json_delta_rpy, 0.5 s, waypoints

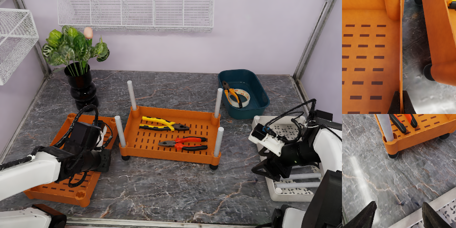R 196 -269 107, 32 55 -77, 87 -50 0, 63. L 250 206 45, 60 -16 -78, -18 -98 6, 2. Camera -249 -4 768, 69 -1 -72, 0 -100 1

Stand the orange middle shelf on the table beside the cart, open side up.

{"right": {"position": {"x": -0.4, "y": 0.2, "z": 0.1}, "grip": 0.73}, "left": {"position": {"x": 5.4, "y": 13.1, "z": -22.2}, "rotation": {"roll": 3.6, "pitch": -0.5, "yaw": 3.6}, "grip": 0.00}}
